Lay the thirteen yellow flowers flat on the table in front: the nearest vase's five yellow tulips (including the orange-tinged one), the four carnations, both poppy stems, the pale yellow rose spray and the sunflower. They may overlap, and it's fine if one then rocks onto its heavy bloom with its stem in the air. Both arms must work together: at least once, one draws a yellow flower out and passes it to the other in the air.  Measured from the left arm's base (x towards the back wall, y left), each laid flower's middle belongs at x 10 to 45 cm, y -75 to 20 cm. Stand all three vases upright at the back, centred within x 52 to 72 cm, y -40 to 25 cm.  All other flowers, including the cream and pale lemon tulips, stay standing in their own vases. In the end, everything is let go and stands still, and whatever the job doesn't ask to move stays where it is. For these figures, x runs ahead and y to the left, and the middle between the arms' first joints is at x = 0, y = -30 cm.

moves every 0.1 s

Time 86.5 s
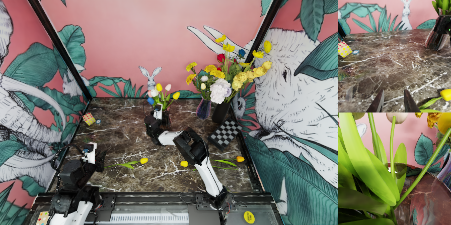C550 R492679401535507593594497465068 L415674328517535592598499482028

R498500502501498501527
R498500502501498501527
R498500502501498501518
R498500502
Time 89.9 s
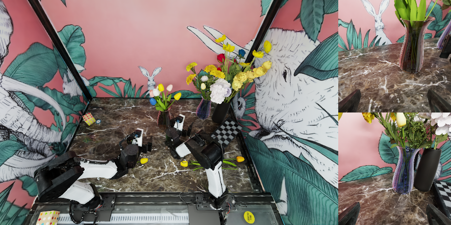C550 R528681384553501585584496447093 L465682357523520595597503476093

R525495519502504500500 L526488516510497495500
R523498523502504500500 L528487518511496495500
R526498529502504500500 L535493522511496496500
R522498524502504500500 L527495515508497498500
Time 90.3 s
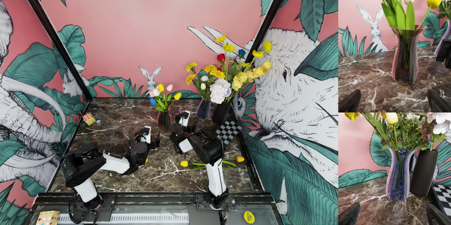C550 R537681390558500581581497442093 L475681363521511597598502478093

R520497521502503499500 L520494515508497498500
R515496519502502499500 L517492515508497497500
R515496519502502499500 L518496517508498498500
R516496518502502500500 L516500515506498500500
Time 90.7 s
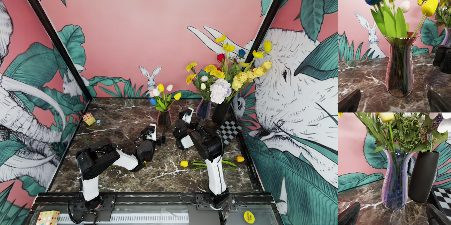C550 R542681396561498579579496439093 L481680368520503598598500480093

R514496515502502500500 L512500511505499500500
R509497511 L509498508504499500500
R506498509 L507499506503499501500
R506498509502501500500 L506501507
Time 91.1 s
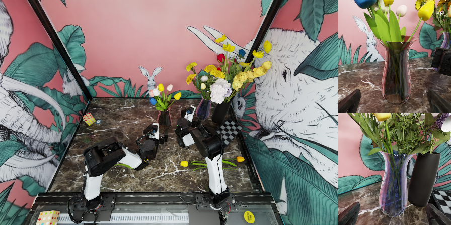C550 R545681399562498578578497438093 L485679371520499598598499480093

R507497509 L506503508502499502500
R508497509 L506505508
R508496508 L505506509502498502500
R507496507501501500500 L504505507
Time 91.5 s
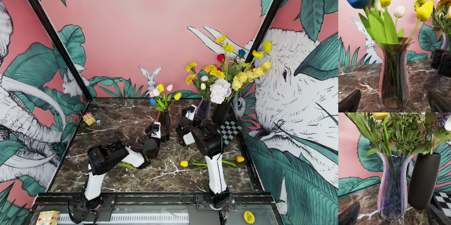C550 R547681401563497577577497437093 L487680373519497598598500481093

R504497506 L502504505
R502498504 L499503503
R502498503 L499503502
R502498503 L499504502
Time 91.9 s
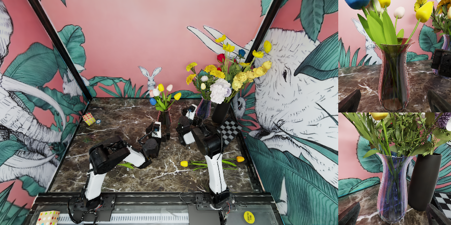C550 R548681402564496577577497436093 L487679373519496598598500481093

R502498503 L499504502
R502498502 L500504502
L500502501
hold
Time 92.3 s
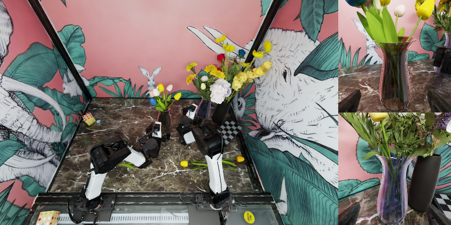C550 R548680402564496577577498436093 L487680374518496598598501482093

hold
hold
R505500506 L501500506
R509499511 L503499513
R518498521 L505497526
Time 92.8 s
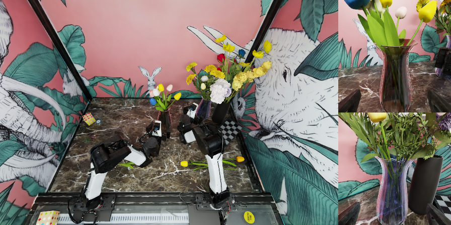C550 R550679404564496577577498436093 L487679377516495599599500484093

R524500528 L507499534
R520502525 L508502529498502502500
R519503526 L509505528498504502500
R515504525 L511507526497504502500
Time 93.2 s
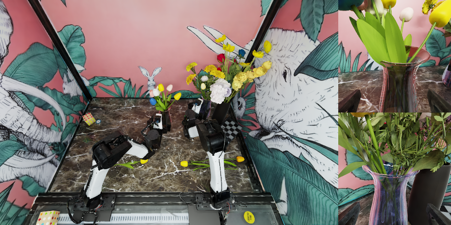C550 R558678413565495576576497435093 L488677387514494599599500486093

R510504522 L511506522497504502500
R511504519 L510506520497504502500
R510505516 L509506516498504501500
R508504516 L509506516498504501500
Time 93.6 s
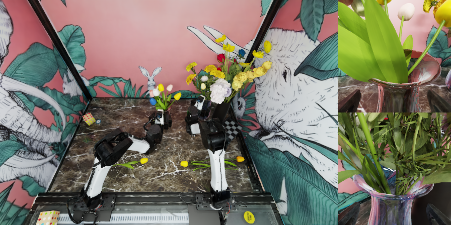C550 R563678419565496576576496435093 L489677394515495599599501485093

R508504514 L507507515498503501500
R505503510 L506506511498503501500
R504503508 L506505509498503500500
R503503507 L507505507498503500500
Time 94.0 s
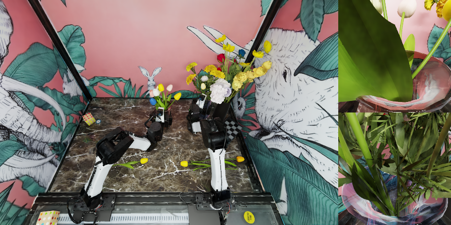C550 R565678422564496577577496436093 L490677398516495599599502485093

R504503508 L506504508498503500500
R505503508 L506504508498503500500
R505503507 L505505508498502500500
R503503505501500502494 L505505506498502499494
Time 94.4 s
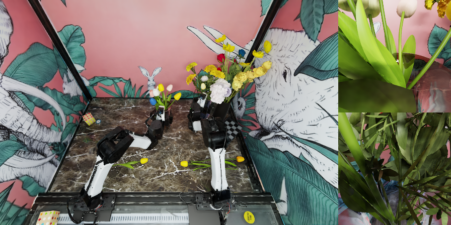C550 R567678424564496577577496436093 L491677401516495599599502484092

R501503503501500502494 L505506503498502500494
R500503501501500502488 L504506501498502499488
R499503500501500501488 L504505500499502499488
R500503500501500501488 L503504500499502499488
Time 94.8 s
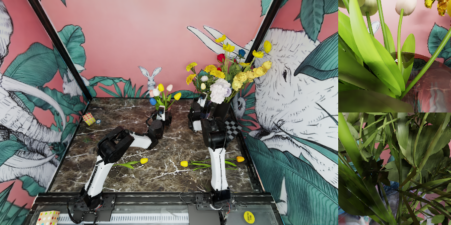C550 R567679425564497577577496436078 L491678401517496599599502484077

R500502500501500501488 L503504500499502499488
R500501500502500501488 L502503500499501499488
R499500500502500501488 L500503500499500499488
R499500500502499501488 L499503500499500500488
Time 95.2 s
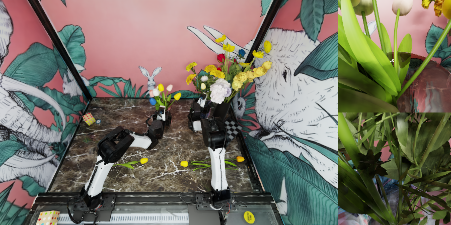C550 R567679425564497577577496436070 L492678401518496598598502482069

R499500500502499501494 L499503500499500500494
R499500500501500501494 L499503500499500500494
R499500500501500501494 L500503500499500500494
R499500500500500500504 L499503500499500500504
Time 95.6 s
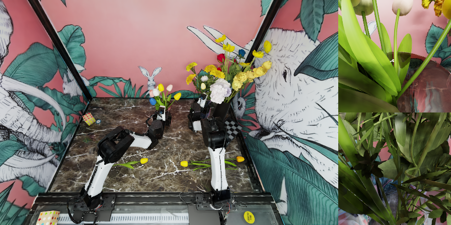C550 R567679425564496577577498436069 L492678401518496598598502482069

L499503500
L500503500
L500503500
L500503500
L500503500
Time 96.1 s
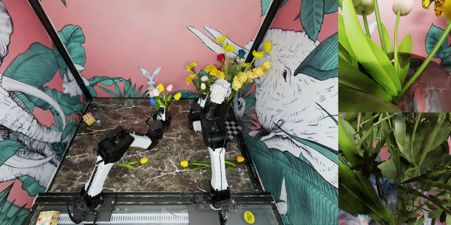C550 R567679425564496577577498436069 L492678401518496598598501482069

L500503500
L500503500
L499503500
L500503500
L500503500
L500503500
L499494500
L499486500
R498495500 L487480505499502501500
R495490500 L474473509500505500500
R495488500 L470473510500505501500
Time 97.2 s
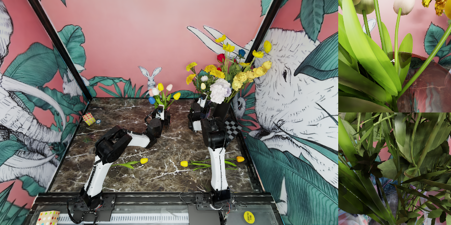C550 R567679425564496577577498436069 L490677402522499598598500478068

R490487500 L461473511502505500500
R483486500 L458473512504506500500
R477485499 L458472511505509500500
R479485499 L469473507506507500500
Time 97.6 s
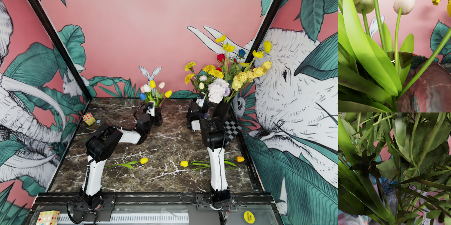C550 R564679425565498576576497435069 L476677408527503596596499473068

R476481500502498500500 L469472506506507500500
R474477500502497500500 L469472505506509499500
R471473500502496500500 L464472506506510500500
R476473500503497500500 L468472505507507500500
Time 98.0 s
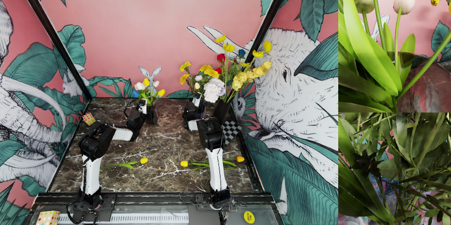C550 R557679425563499578577495437069 L466677411534503594594497466068

R468472499504493500500 L465472506507506500500
R461471499504489501500 L466472505508508500500
R454470499504485501500 L464472505508510500500
R459470499504486501500 L470472503508508500500
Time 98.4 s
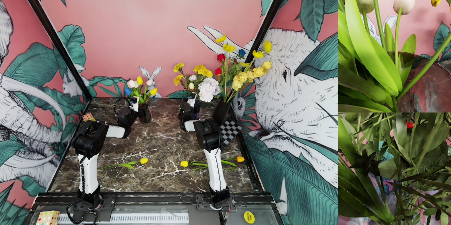C550 R548679425557499582582495443069 L455677415541503591591496460068

R456470498504485501500 L468472503508507501500
R454469498505484501500 L469472503508509501500
R450469497505482501500 L466472504508511501500
R458469497505485502500 L471472504508508501500
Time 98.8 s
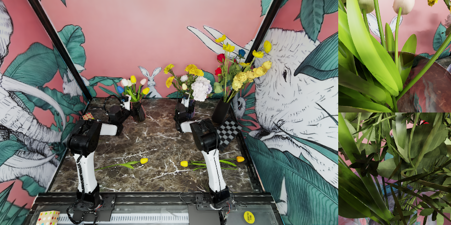C550 R536679426547500588588494453069 L444677417547504588588495453068

R455468496505483502500 L468472507508507501500
R454468496505483502500 L468472508509508501500
R450468496505481502500 L466472509509510501500
R458468496505484502500 L473473507510508501500
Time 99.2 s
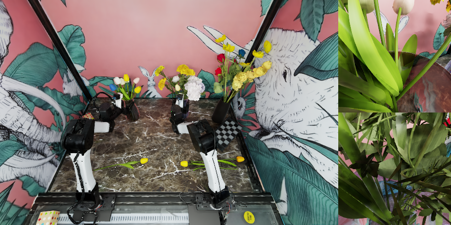C550 R524679425535500594594494465069 L432677420553504585585492448068

R454468496505483503500 L471473507511508501500
R451468496505483503500 L471473507511509501500
R447468496505481503500 L467473509511511501500
R455468496505484503500 L472473506511508502500
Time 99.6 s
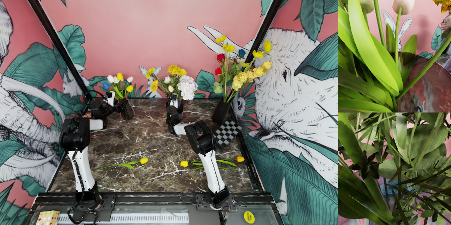C550 R512679425522501598597494479069 L421677423559503581580490441068

R453468496505483503500 L469474506511508503500
R452469497506483504500 L469474505510509503500
R448468497506482504500 L465474507511511503500
R457469497507485505500 L472474505511508503500
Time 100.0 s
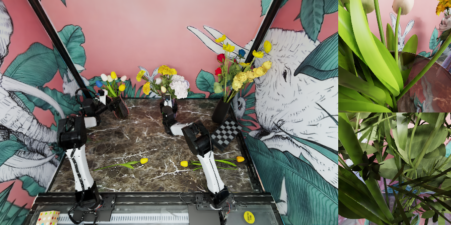C550 R500679424508503600599493493069 L410677426565501576576489436068

R454469496507484505500 L469475504511508503500
R453469496507484506500 L469475504510508504500
R449469497507483506500 L465475506510510504500
R457470496507485506500 L471476504510507504500
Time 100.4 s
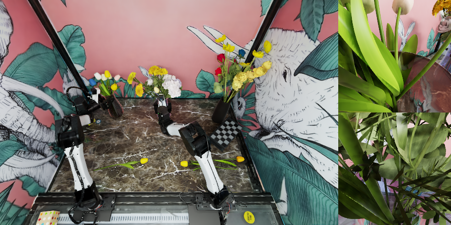C550 R488679424495504600600494506069 L399676429570500571571489430068

R454470494507484506500 L470477502510507504500
R452470493507483506500 L471478502510508504500
R448471494507482506500 L468478504510509504500
R457471494506485506500 L475478502510507504500
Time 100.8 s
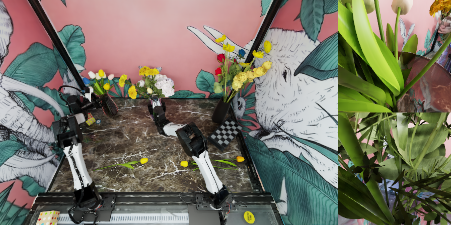C550 R476679423481504598598495519069 L388676431575498566566489425068

R454471492506484506500 L484483499509504504500
R452472492506483506500 L493488497508503504500
R447473492506481506500 L499493499508503504500
R457473492506484506500 L500493500508502504500
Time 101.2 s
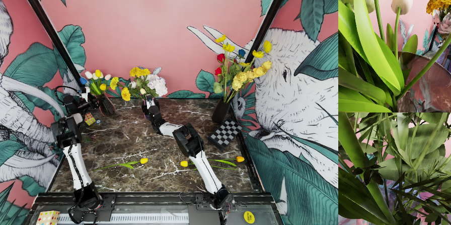C550 R463679423468503595595496532069 L385676431577497564564490423068

R457475490505484505500 L500496500508501504500
R458475489505485505500 L500498500507500504500
R459476491504485505500 L500500501506500503500
R462477490504486505500 L500501501506499503500
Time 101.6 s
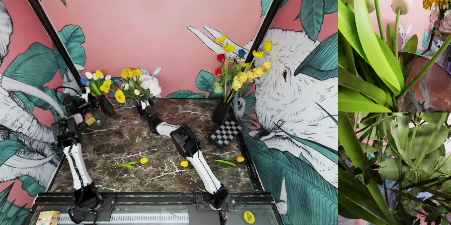C550 R453679422457502590590496543069 L385677430578496563563493422068

R470477490504489505500 L500501501505499503500
R478482491504491505500 L500501502505499503500
R484486493504493505500 L499501502504499502500
R487489494504494505500 L499501502504499502500
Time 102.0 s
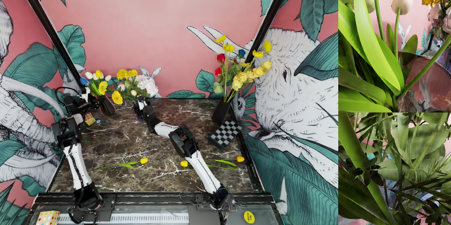C550 R448679421452502588588497548069 L385677430578496563562494422068

R488491494503495504500 L499501502504499502500
R489492494503496504500 L499501502504498502500
R490495494502496503500 L499500502503498502526
R491498494502496503500 L499500502502498501526
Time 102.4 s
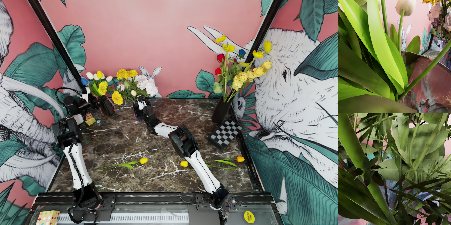C550 R448679421451500587587498549069 L385678430577496563563494423085

R491500494502497502500 L500499501502499501517
R492500494502497502500 L501494500503500502500
R492500494501497501500 L502490499504501502500
R492500494501497501500 L502490498503501502500
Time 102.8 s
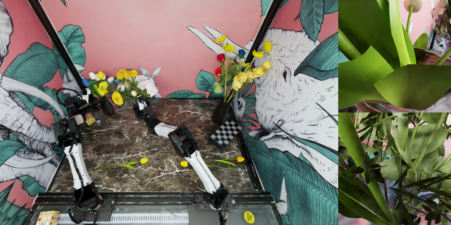C550 R448679421451498587587498549069 L384680431577496564564494423093

R492500494501497501526 L502491498503501502500
R492500494501497501526 L502491498503501502500
R492500494501497501517 L501491498
R496497497 L502491498
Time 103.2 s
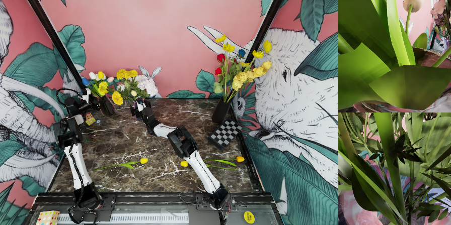C550 R445681419449499586586498551093 L384680431577496564564495423093

R500495500 L502492498
R501495500 L502492498
R501495500 L501492499
R501496501 L501493499
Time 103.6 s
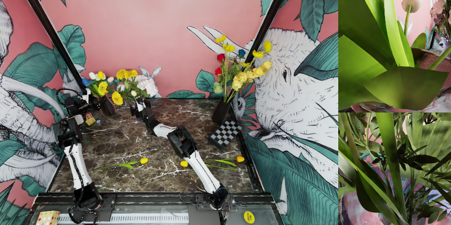C550 R445680419448498586586498552093 L385679431577496564564496423093

R501498501 L501493499
R501498501 L501493499
R501498501 L500495500
hold
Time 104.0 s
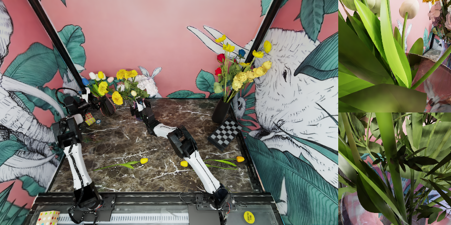C550 R445680419448497586586498552093 L385677431577496563563498423093

L500503500
L500504501
L500503501
L500503501
L500503501
L500503501
L500503501
L500503501
L500503500
R505499493 L494503495
R509500485 L488504490
R517501473 L477504481
R523494464 L468505474
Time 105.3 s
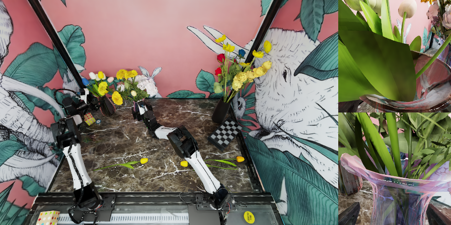C550 R449687415448503586586498552093 L381678428577496563563498423093

R522480462503500503500 L466503471
R527467467505500505495 L476497467499497498495
R533465472505501507495 L490494465499495497495
R540470475504501506494 L499490463499493496494
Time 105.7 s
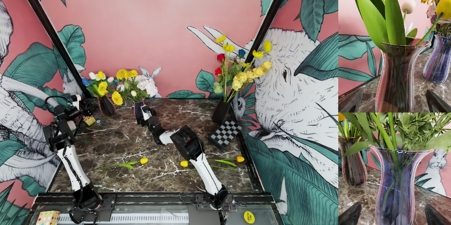C550 R456685403447503585585499553089 L373682418574496567567492426089

R530475482503501505494 L500483474502494499494
R534478489502501505494 L506480480503491498494
R540480493501501505494 L509483482502487497494
R548483491500501505494 L513487479499484495494
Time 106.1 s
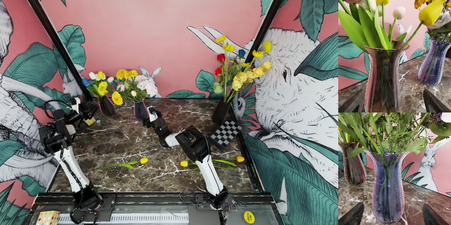C550 R466682400448502585585502552081 L376679410569495573572489431080

R538482493501501504494 L510487486500487496494
R536480493501501505494 L512485490502486497494
R536481491501500505494 L517488491502485497494
R544484490500500504494 L524491487500483495494
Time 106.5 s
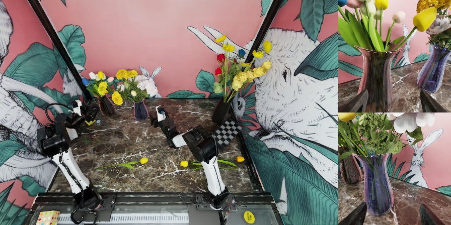C550 R476680399449501586586505551074 L380677405560494580578485440073

R537485493500500504494 L517489492502486497494
R537484494501500504494 L516485494503485497494
R537485492500499504494 L517486494503484497494
R543488490500499503494 L524489490501482495494
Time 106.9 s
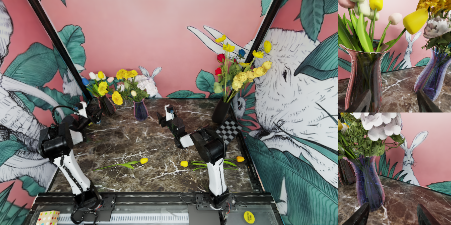C550 R490678398450501587586509549065 L390675402548494587585480451063

R535487493500500503494 L518488493502486496494
R535487493501500503494 L518486494503485496494
R535488492500499503494 L518487494502483495494
R542490490499499503494 L523488490501481493494
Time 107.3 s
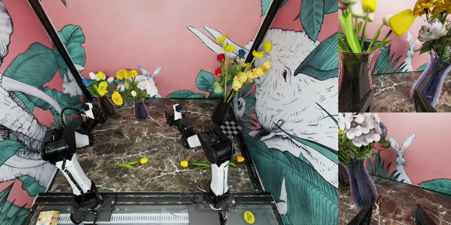C550 R502675398451500587587512548057 L399673399538493592590477462055

R535490492500500503494 L518487493502485494494
R534489492500500503494 L517486493503484494494
R534491490500499503494 L515488493502482493494
R540492489499499503494 L521489490501481491494
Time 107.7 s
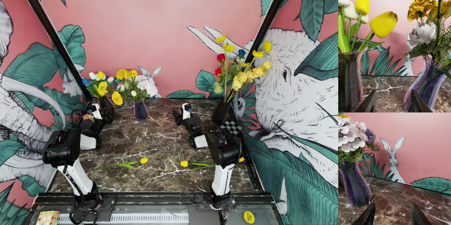C550 R514673398453499588587515547049 L409670398526491596593474472046

R534492491499500503494 L517488492502485493494
R533491491499500503494 L513488492502483492494
R532492489499499503494 L511491491501481491494
R539494488498499503494 L517491488501480490494
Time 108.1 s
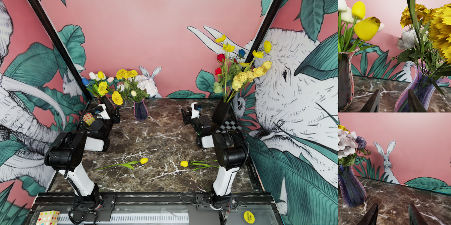C550 R526670398454498589587518545041 L419666396514489598594470483038

R532496490498500502494 L514492490501485492494
R531497490498500502494 L509493490500483492494
R531498489497499503494 L507495490500481491494
R538498488497499503494 L514493488500480490494
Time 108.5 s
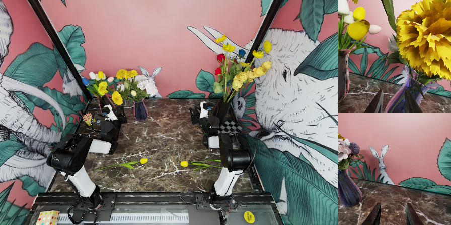C550 R538668397456496590587521544034 L428664393501487599593465494030

R532499490497500502494 L512493490501485492500
R530499489497499502494 L507489492502484492500
R530500488496499503494 L504489492502482491500
R536500488496499503500 L510488491502481490500
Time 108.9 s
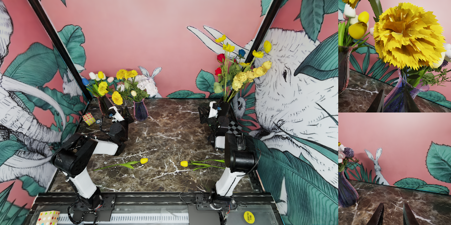C550 R550666396457495590588523542026 L434661390488486598591459505027

R530501490496500503500 L511493492501486492500
R528500491496499503500 L506498493500485492500
R529498492496499503500 L503504494499483493500
R537496493496500504500 L506505494499482492500
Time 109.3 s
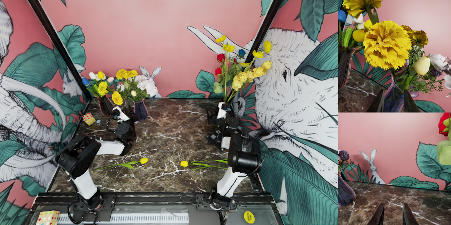C550 R559666395458496591587526541025 L438656388476484596587452514027

R531495495497501503500 L507506494499486494500
R530495496497500503500 L502506495499487495500
R530497497497499503500 L497505496500486495500
R537497497496500504500 L498505497500485494500
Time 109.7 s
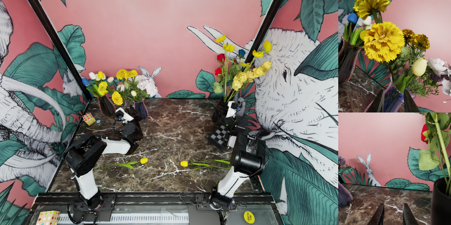C550 R573662394461494592588528539025 L442655386462485591580445524027

R532502498496501504500 L499507498499488496500
R531508500494500505500 L500508497499491497500
R532511503493499506500 L498508498499492498500
R539509504493500506500 L498509500499493499500
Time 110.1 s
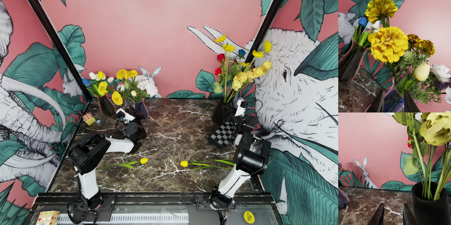C550 R583660395461494592587529539025 L441655385454486588575442530027

R533508502494501505500 L500509501498495500500
R528509503494500506500 L501509500498497501500
R523510505494500506500 L502508500
R524510507494500506500 L503509501
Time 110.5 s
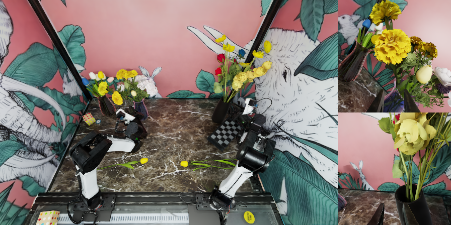C550 R593658396463494593587532537025 L441655385450486586573440533027

R525510505494501505500 L504509502
R521511504494501505500 L503508502
R514512502495501505500 L502505501
R511512502495501505500
